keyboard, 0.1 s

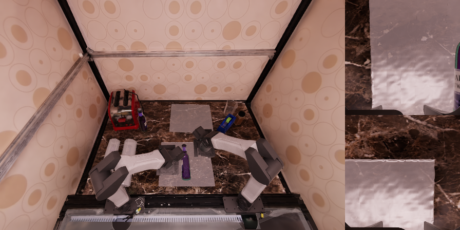R 189 860 378, 3 96 26, 100 -3 0, 68. L -24 860 274, 2 97 26, 100 -3 1, 70. Camera 876, 0 77 64, 100 0 0

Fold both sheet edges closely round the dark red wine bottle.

R> x1
